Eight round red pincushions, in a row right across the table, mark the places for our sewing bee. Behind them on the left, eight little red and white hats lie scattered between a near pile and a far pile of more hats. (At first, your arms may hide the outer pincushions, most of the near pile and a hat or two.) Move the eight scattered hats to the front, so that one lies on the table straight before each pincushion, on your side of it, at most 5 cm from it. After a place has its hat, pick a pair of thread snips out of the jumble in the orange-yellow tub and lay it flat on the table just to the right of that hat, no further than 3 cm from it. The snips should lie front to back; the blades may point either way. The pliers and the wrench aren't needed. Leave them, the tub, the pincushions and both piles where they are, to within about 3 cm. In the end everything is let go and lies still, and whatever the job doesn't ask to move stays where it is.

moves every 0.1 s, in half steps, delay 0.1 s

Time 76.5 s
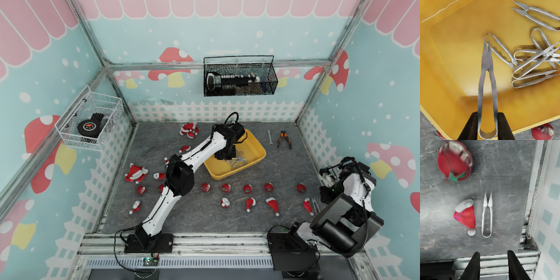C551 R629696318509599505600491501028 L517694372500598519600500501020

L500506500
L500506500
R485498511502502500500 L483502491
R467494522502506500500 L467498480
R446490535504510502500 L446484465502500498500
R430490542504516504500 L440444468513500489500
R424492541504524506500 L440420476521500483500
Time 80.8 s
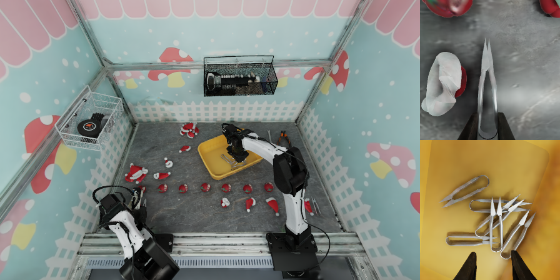C551 R535704381508596526565514426036 L419717310504594534600494504020

R510544501498504492500 L501502520516506499500
R510542501498504492500 L499502522514506499500
R512542501498504492500 L501504520514504499500
R514542499498504492500 L501502520514504499500
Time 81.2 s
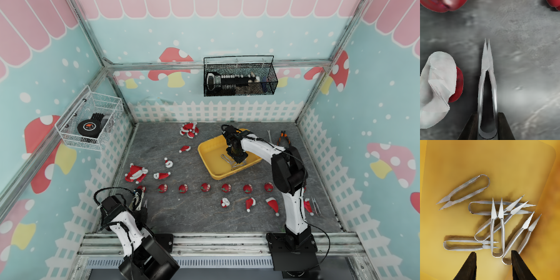C551 R534706381508596526565515426036 L419719310504594535600494504020

R514538499498502492500 L501498520514504501500
R512532497498502492500 L503494518512504499500
R512528497498502492500 L505494516512504499500
R512528497497502490500 L505494514510504497500
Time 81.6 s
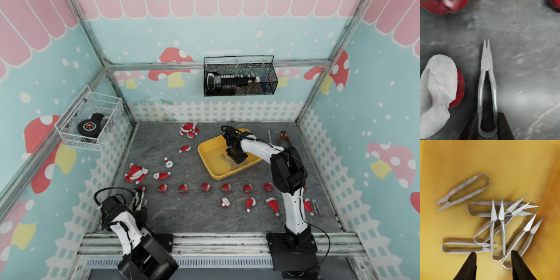C551 R534708381508596526565515426036 L418720310504593536600495503020

R514528497497502490500 L507494514510504497500
R512524495498502492500 L507494512510504497500
R510514497498502494500 L505494510508504500500
R504504500 L502496506
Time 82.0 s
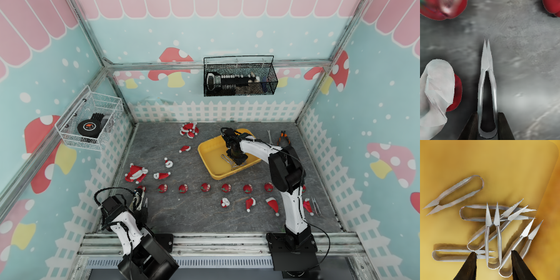C551 R536712381512596525565511425036 L419720312505592539600494502020

L498496504
R498496502
R498496502
R498496502
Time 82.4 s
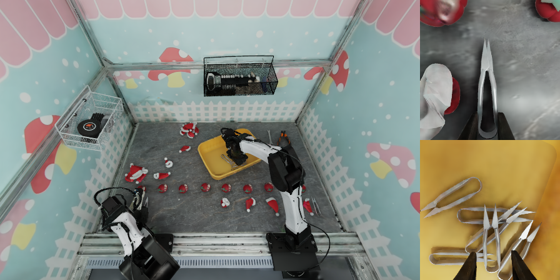C551 R536712381512596525565511425036 L419720312505591541600494501020

R498498502
R498498502
R498498502
R498498502
R498498502
R498498502
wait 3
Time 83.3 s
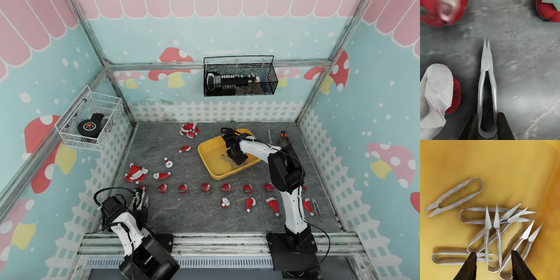C551 R536711381512596526565512425036 L419720312505591541600494501020

hold
R502506502502498498500 L500498500498498500514
R502512504504496494500
R504518506506496492500
R508522506505494488500 L498498498500498500493
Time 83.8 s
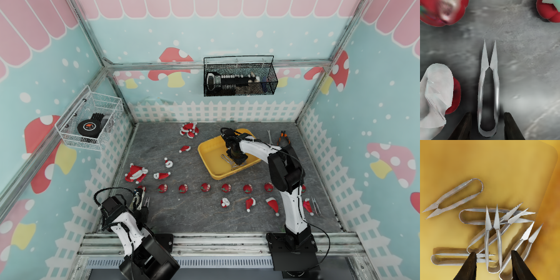C551 R536712382513596526565512425036 L419720312505591541600494501033

R508524502503494490500
R508524498502494492500
R506524496500494494500 L500480500
R506522496500496494500 L500462500
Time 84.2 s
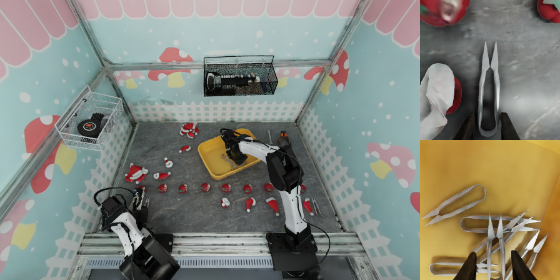C551 R537714383515595528565512425036 L419719312505591541600494502027

R506520494500496496500 L505446518496500500500
R506518494500496496500 L516444529492498498500
R506514494498496496500 L527458546490496497500
R506510494498496496500 L525474555486486495500
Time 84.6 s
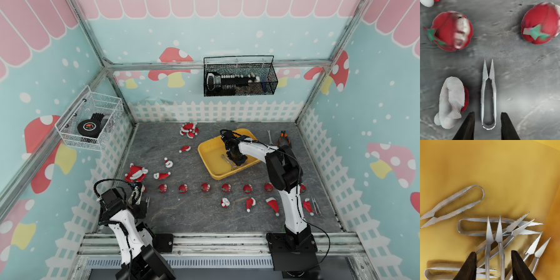C551 R537715383516595529566512425036 L420710317504591542600497497027

R504510494498496496500 L520488563486480497500
R504510496 L512490573488476501500
R504510494500496496495 L507488582492474504500
R504508494500498496495 L505488588494474506500
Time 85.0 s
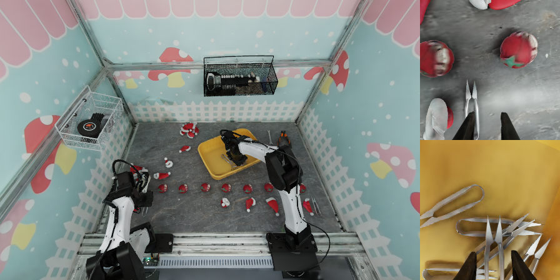C551 R537716383516594529566511426035 L426708326507594532600494498027

R502506496500498498492 L507490590496476506539
R500500498500498500494 L509488590496478506539
R500502498498500500492 L511490587496480504521
R500502496498500500494 L513492587494482504500
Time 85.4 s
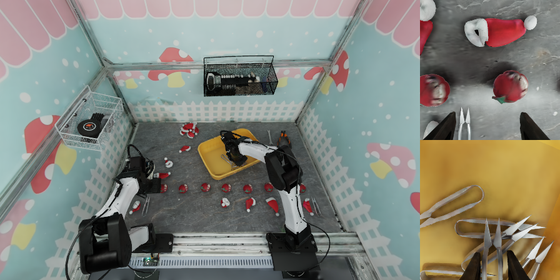C551 R537717383516594530567511427026 L429706339503596527600495505065

R502502496498500500492 L515494583492484504500
R502502496498500500493 L517494581490486505500
R502502496498500500492 L519496575490488505500
R500502496498500500492 L518498569488488505500
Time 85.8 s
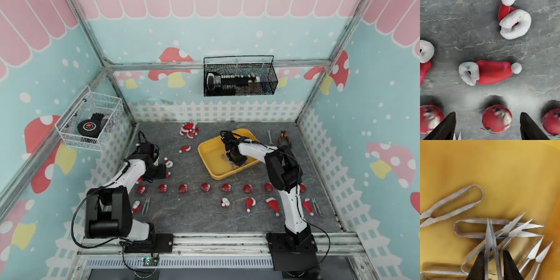C551 R538717383516594530567511427017 L433704356501597525599496511065

R500502496498500500493 L520502565486488505500
R500502496498500500495 L518502565484488505500
R500490494498500500495 L518504561484490505500
R497480490498500500506 L518504559484490505500
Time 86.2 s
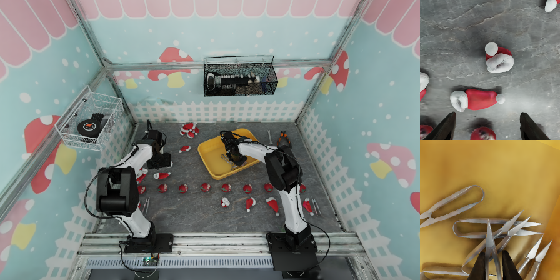C551 R538717383516594530567511427016 L437702371500598522599497515065

R495460486 L515506543484492505500
R493440482 L512510529484494505500
R489416483 L502514506486496505500
R485400487504502504500 L498516492488496505500
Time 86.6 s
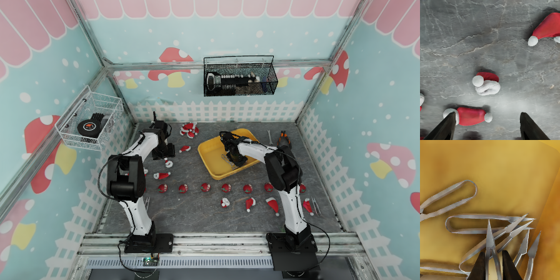C551 R538716380519595526568506427016 L440701379499598519598498517065

R482400499510502507500 L495516486490498505500
R484404503512504507500 L495516488492498504500
R486414503510504507500 L496514492492498504500
R488422503510504507500 L496514492492500504500
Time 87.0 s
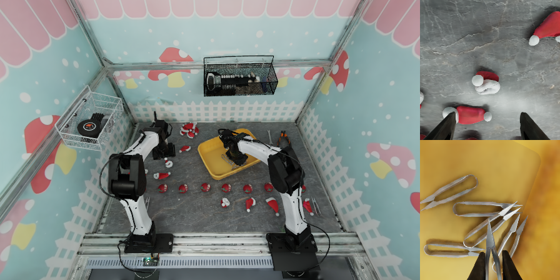C551 R537708378519595524569505428016 L440701379498598517598498519065

R488424505512504507500 L498514494494500504500
R488428507512504507500 L500508496
R487428511513504509500
R487430511515504509500
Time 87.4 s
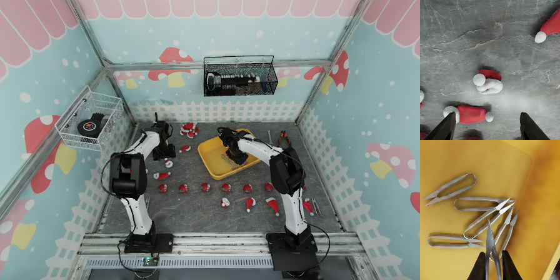C551 R536704377520595523569503428016 L440702378497599515598501519065

R487432509515504509500
R487432509515504509500
R487436511515504509500
R489440515515504509500
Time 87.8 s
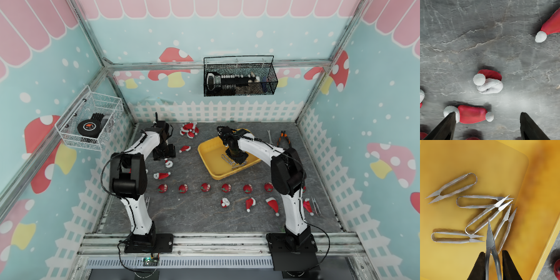C551 R536701376520595523569503427016 L439702378496599515598501519065

R491446515515504509500
R489446515515504509500
R489448515515504509500
R489448517515504509500
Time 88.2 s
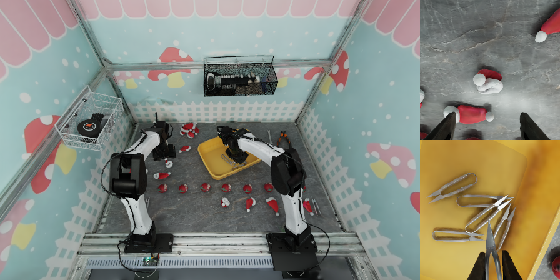C551 R536701376520595523569503427016 L439702378496599515598501519065

R489454515514502507500
R493470510508502506500
R498490504
R502504502
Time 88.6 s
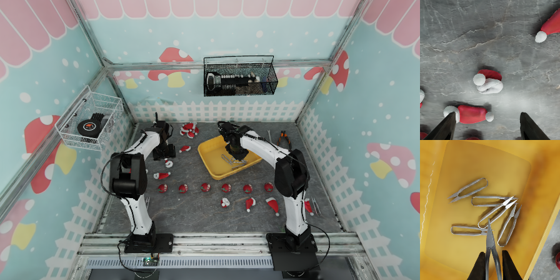C551 R534693378516594529567511427016 L439702378496599515598501519065

R502508500
R502508500
R502508500
R502508500
R502508500
R502508500
R502508500
R502508500
R502506500
R502506500
R502506500
R502506500
R502506500
R500506500
R500506500
hold
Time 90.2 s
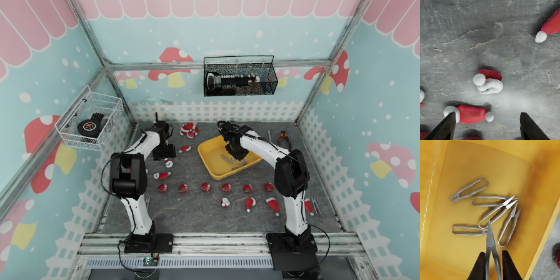C551 R534694378516595528567511427016 L439702378496599515598501519065

hold
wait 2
R511492487500496500500 L498518500
R523486475500492498500 L498536500
R539482456498486498500 L498554500
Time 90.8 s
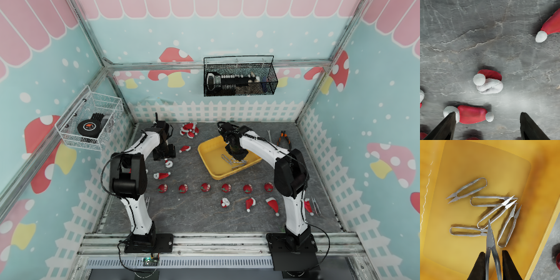C551 R535696377517595527568509427016 L439703378496599515598501519065

R547466449502480502500 L500560504
R551466449504476506500 L501554510
R549478453504474508500 L501548516
R543494453500472506500 L501540518506500498500
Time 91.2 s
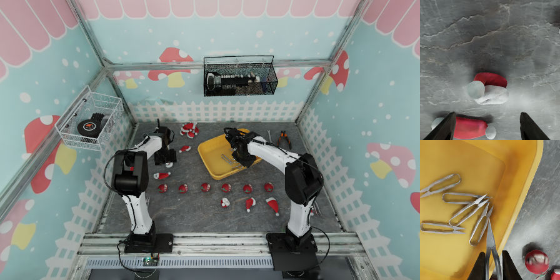C551 R544696367519595525573504432016 L439713376496599512598502519065

R539502452498468506500 L501536516
R537500450498466508500 L501530514
R539498450499466510500 L501526512
R537496452499466510500 L501518510
